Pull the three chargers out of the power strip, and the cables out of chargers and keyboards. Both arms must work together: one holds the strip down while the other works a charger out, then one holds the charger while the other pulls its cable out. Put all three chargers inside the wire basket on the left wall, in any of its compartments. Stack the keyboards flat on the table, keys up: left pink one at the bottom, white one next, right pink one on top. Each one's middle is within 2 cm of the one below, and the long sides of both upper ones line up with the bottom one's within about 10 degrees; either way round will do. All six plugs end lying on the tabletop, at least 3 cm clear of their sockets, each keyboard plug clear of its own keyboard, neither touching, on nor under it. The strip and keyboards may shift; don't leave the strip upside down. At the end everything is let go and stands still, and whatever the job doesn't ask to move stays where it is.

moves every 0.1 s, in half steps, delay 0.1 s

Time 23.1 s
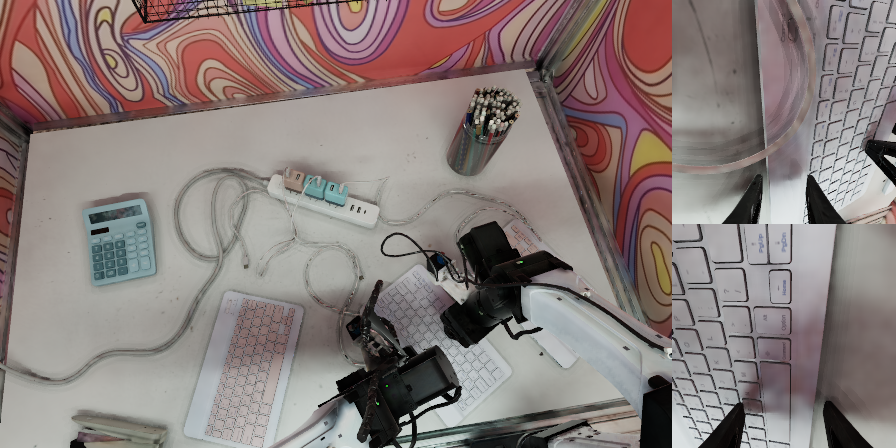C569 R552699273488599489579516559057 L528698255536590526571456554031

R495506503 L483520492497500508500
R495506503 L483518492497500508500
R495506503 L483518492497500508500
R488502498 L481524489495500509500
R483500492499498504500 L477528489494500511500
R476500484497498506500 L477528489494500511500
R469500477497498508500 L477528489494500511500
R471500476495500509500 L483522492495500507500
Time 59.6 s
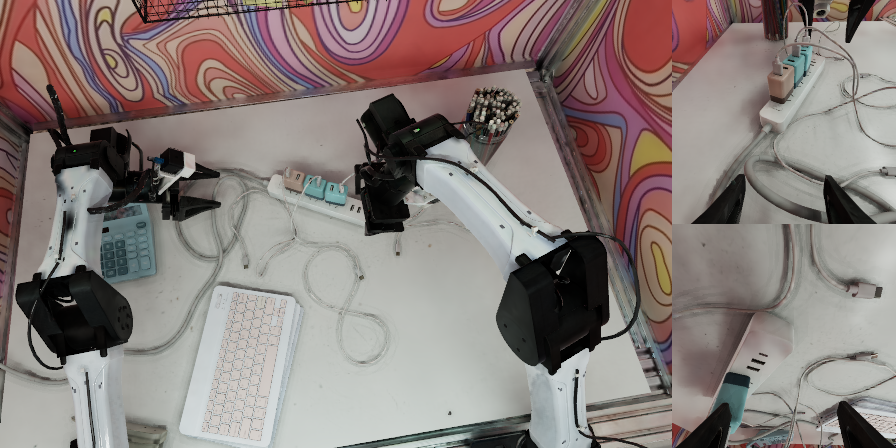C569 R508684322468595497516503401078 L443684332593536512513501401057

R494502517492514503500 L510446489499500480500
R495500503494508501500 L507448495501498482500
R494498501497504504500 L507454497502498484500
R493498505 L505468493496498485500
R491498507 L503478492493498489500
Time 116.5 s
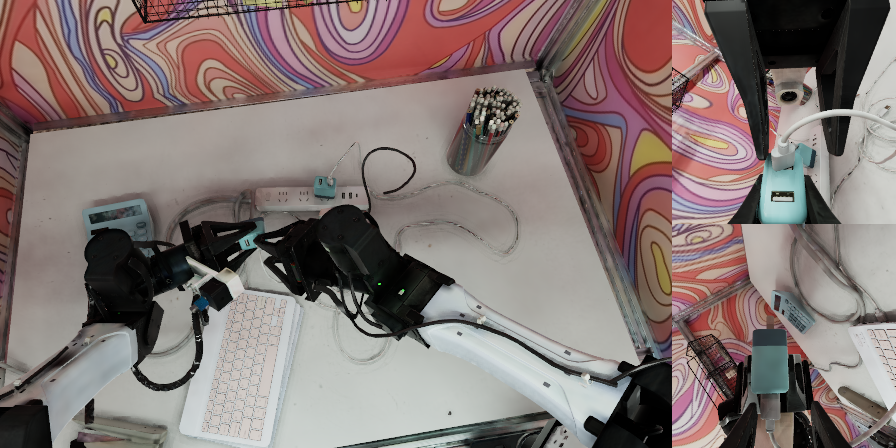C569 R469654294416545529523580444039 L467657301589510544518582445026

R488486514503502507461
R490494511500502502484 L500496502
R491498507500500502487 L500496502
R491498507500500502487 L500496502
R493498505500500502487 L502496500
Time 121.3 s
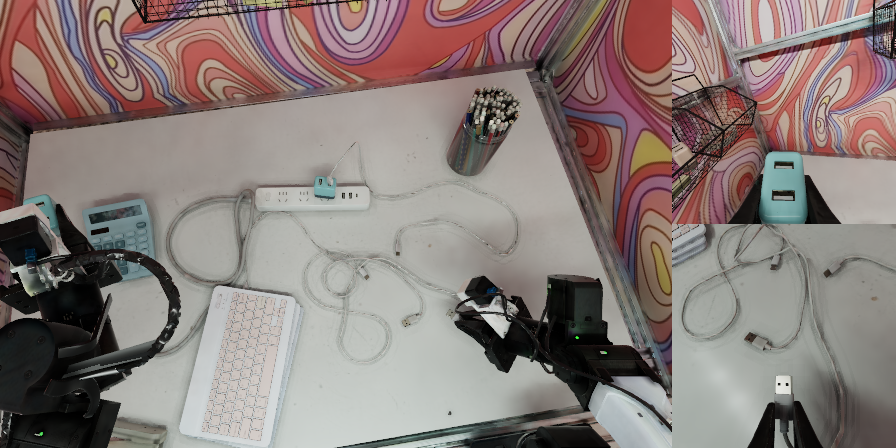C569 R549689273440574531557513581014 L412613292450502586585521549026

R496566514516484490490 L388470418490404454490
R496552516513490494490 L386494417486406456490
R497526518512494498490 L388520418485414462490
R498512512508498497490 L394530418485422466490
R500512498500500498524 L420534426488438472490
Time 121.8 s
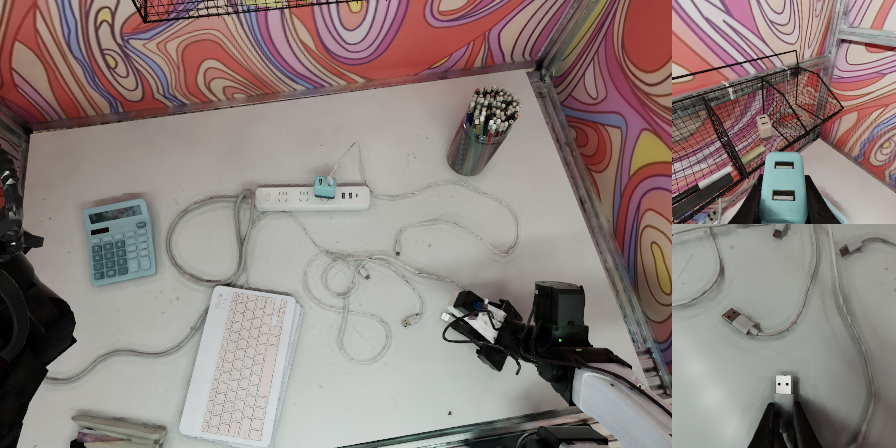C569 R549699275440573533550502587014 L393601283416524549550500587026

R501512492496500497524 L439526435489450478490
R506478485494500499519 L465520447492468489490
R511444479492500499500 L482514459493480495490
R513418480 L490510468494488499490
R512408484494498499500 L493502479498490502490
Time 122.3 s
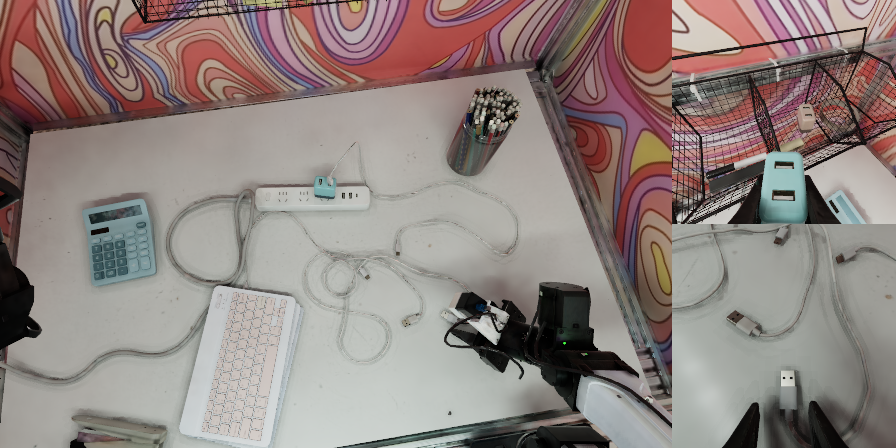C569 R550694275441573535550498587036 L384605276411537527529499596026

R506450473486498500500 L492496483499492504490
R501486466480496501500 L492494487499494504490
R497506467481498503500 L492494489499494504490
R499502482487498504500 L493494491499496504490
R497498492493500503500 L497494493
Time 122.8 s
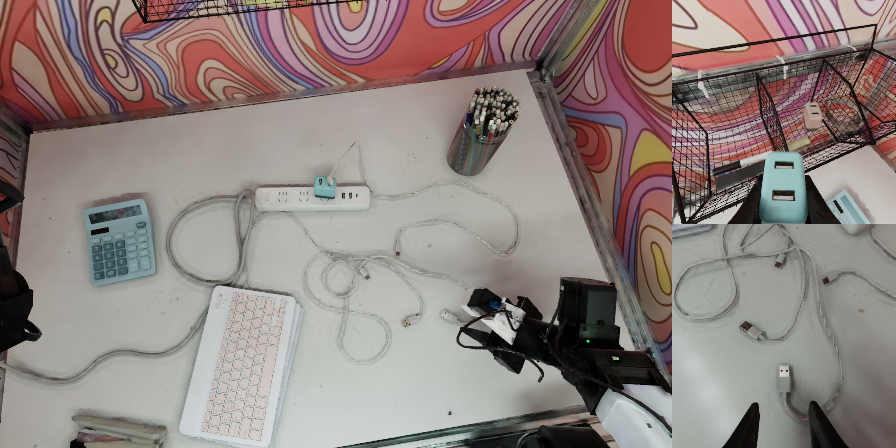C569 R552686273442574534550499587036 L383605274410537525527500596026

R497496493495500503500 L499496496
R496494497 L498498498
R498494500 L500498498
R496492501
R497494504
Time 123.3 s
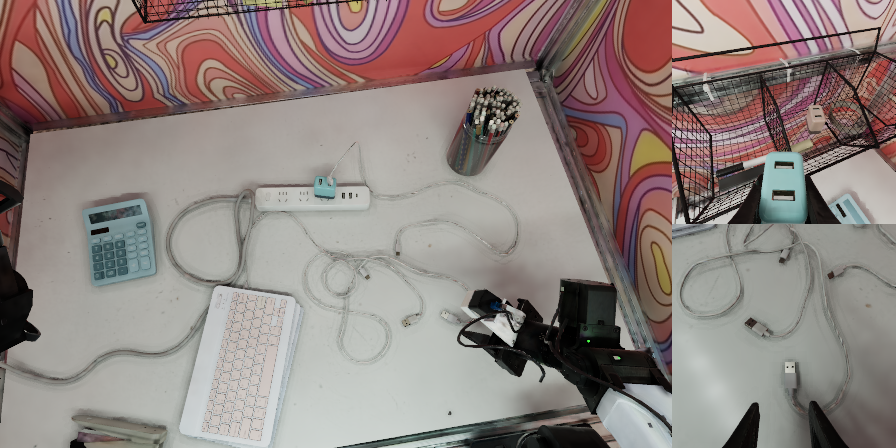C569 R552686272442575532550502587036 L383605274410536524526500597026

R498496502
hold
hold
hold
hold
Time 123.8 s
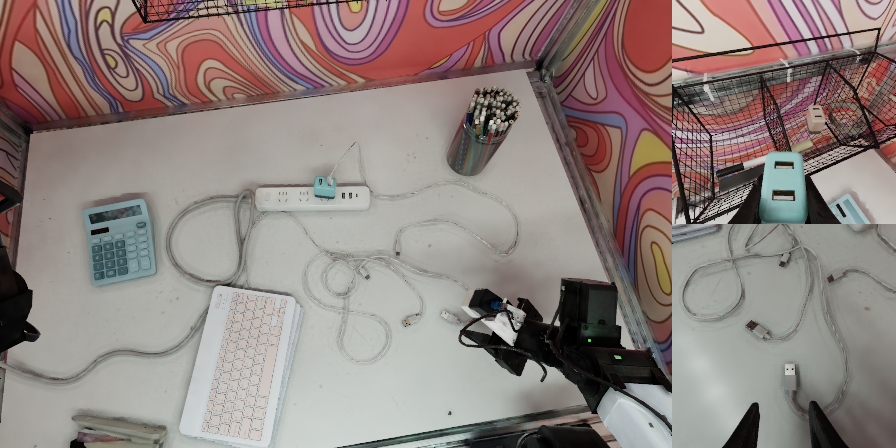C569 R551685272441574532549502587036 L383604274410536524526500597026

hold
hold
L500504502
hold
hold
hold
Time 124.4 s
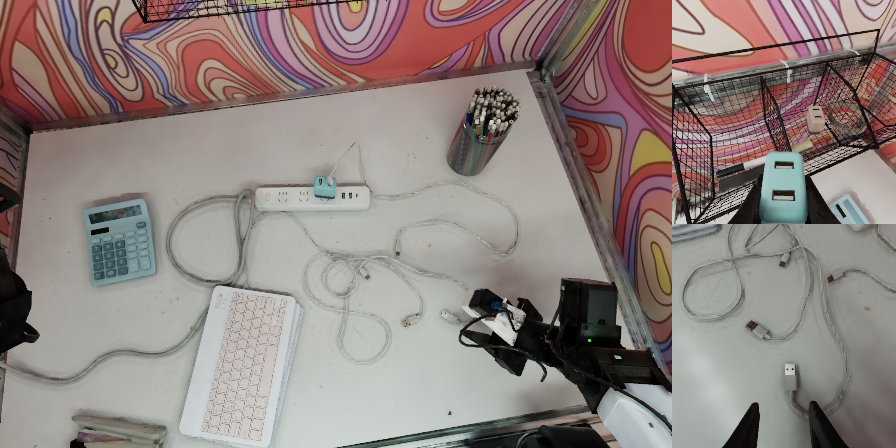C569 R551685272441574532550502587036 L383604274410536524526500597026

hold
R492496511492512501540 L476506486499490496490
R485490522483524504540 L452510471499482492490
R474480541473542506523 L420518454498472486490
R472476557463560507500 L406524448499468480490
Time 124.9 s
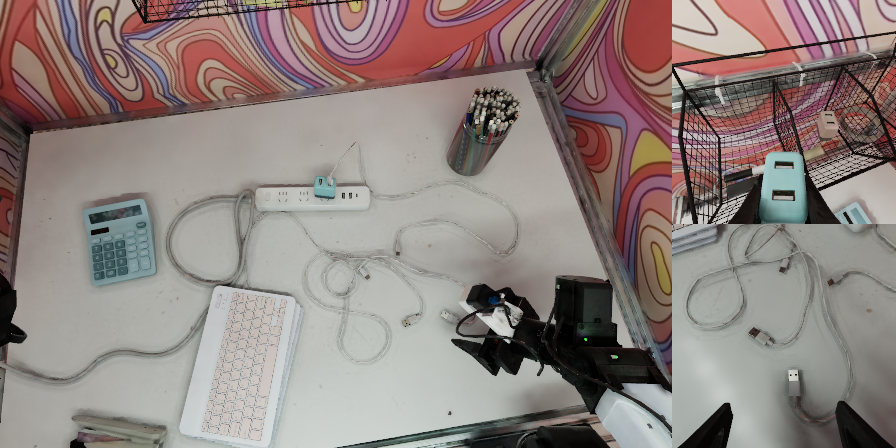C569 R549684273441574531553507584076 L377605270409537517519500598026

R468474568454576508500 L409536461499470478490
R467474576449590507500 L419550476499476476490
R466474580444598508500 L432568496500482474490
R468476582442602508500 L437576505502486472490
R470484581440604508500 L448574513505488477490
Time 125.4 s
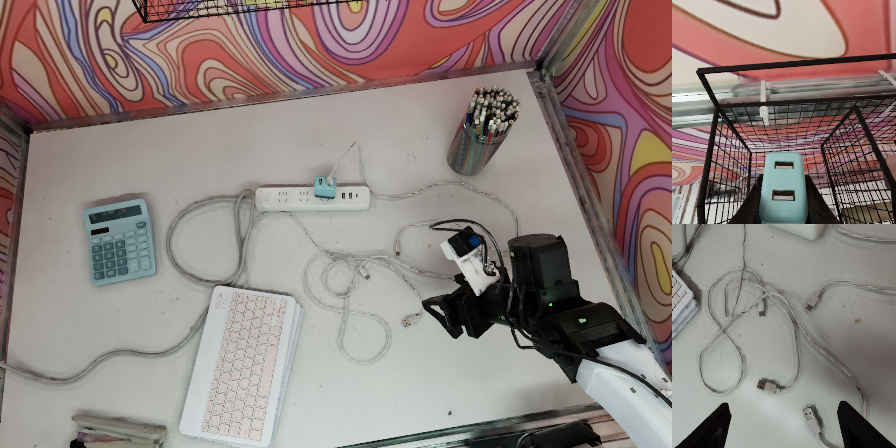C569 R538676285448580530579532552078 L358612260412547496496502600026

R471492575438602507500 L455570516507492479490
R472502569439600505500 L471564518508496485490
R473510565439600505500 L479564517505500491490
R471518563439598505500 L485554518505500493490
R469526560439598505500 L485558518499500490490
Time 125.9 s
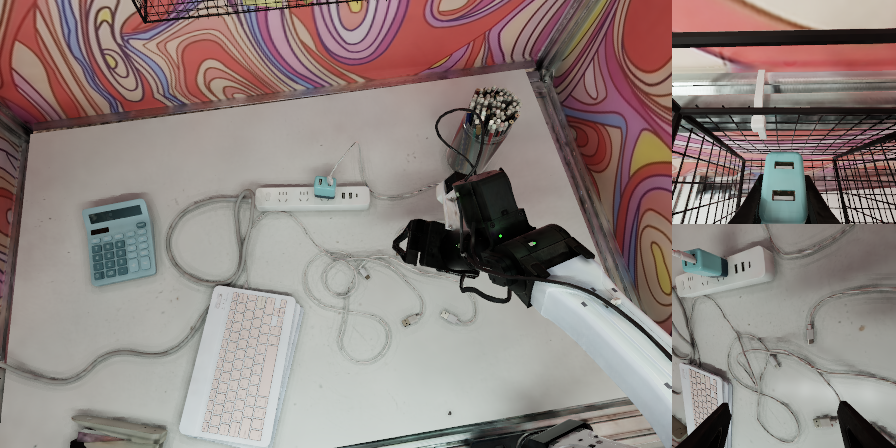C569 R528672301457587526588547488078 L352618259415552493491498600026

R469534560437596505500 L486562516494500485516
R470540558437596505500 L488564516492500485516
R468546558437594503500 L502544516493504489514
R466550554435592505500 L516524518493508493500
R465550548437588505500 L538498519492512499500
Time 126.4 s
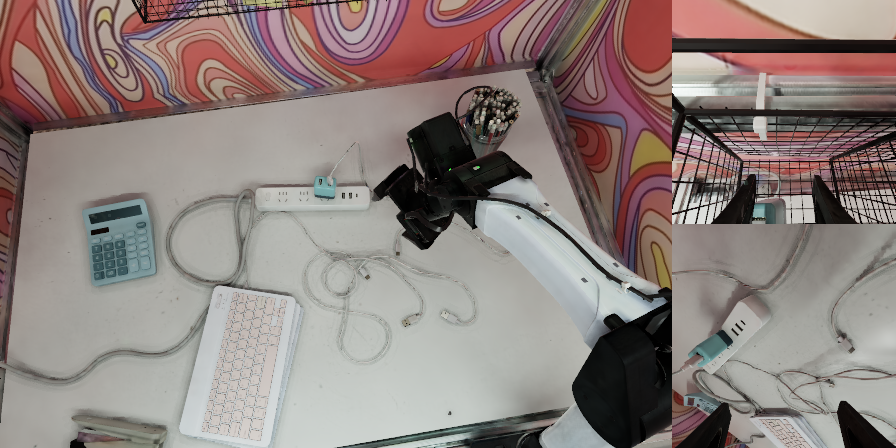C569 R518675318462591516559537429078 L352618259414551494492497600040

R466550542437586505500 L556470520493516505500
R471548530441576504500 L574448521495520509500
R476546525445568502500 L581426513498520516500
R486544512454556499500 L596428522501528518500
R493542507458546498500 L607442529501536520500
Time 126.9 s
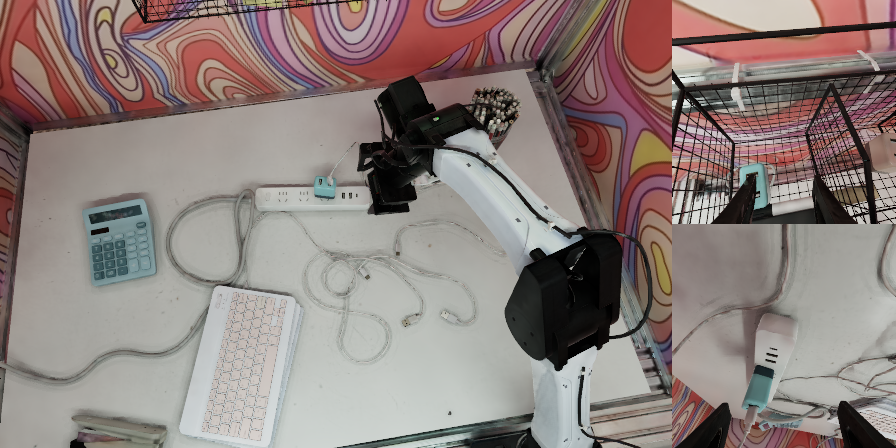C569 R509680330459591506517515402078 L364612265412547505505499600040

R503538496468530496500 L604462537501536518500
R507534491477518493500 L592480537498534516500
R512532484483510492500 L568488536498526514500
R512530486487506490500 L554492532498522512500
R512530490491502491500 L530492518499512508500
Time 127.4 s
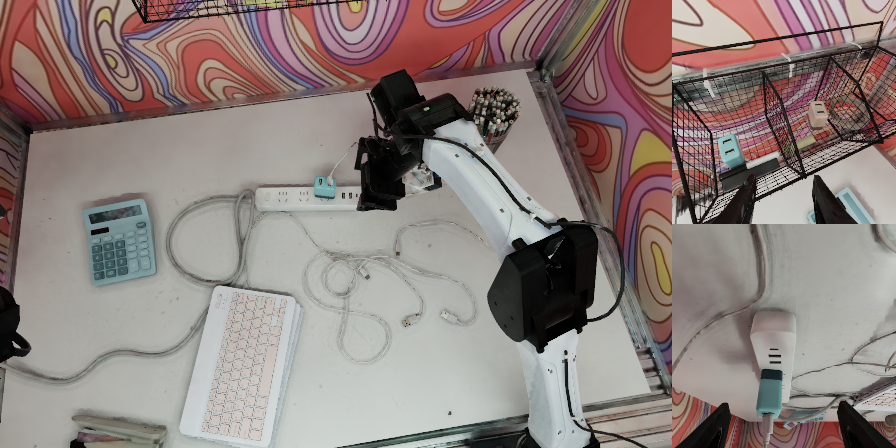C569 R507681332457590502501503400078 L383605272412538528530499596040

R511530492491502491500 L515492510501506504500
R513528494493500491500 L506494503
R511524495495500493500 L506496503
R508512499 L506496503
R504502501 L506498503
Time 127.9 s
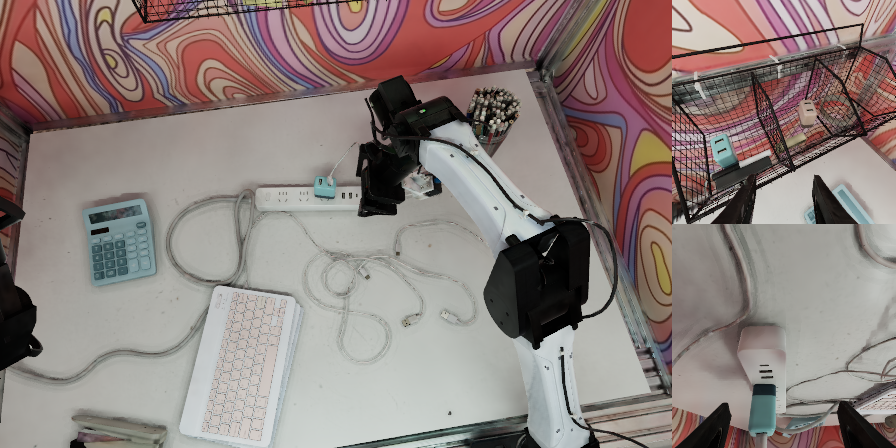C569 R508684330460591498501498400078 L386605274412536531533500594040

R504500503 L506498503
L504498503
hold
hold
hold
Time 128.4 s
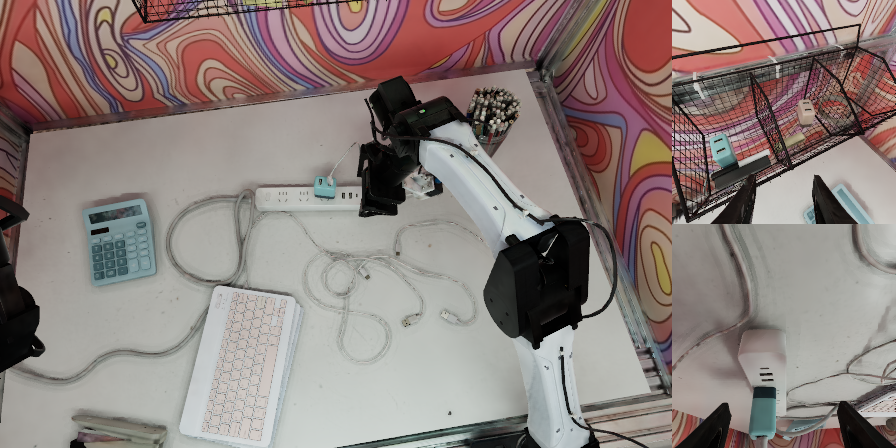C569 R508685330461592498500498400078 L386605274412536531533500594040

R491516509501494494500 L520516517500518500517
R483536518502490486500 L540532532502536500517
R477556523503486480500 L567556554504564501509
R476570515499484476500 L586564577508584499500
R478566499497486479500 L603564597510598497500
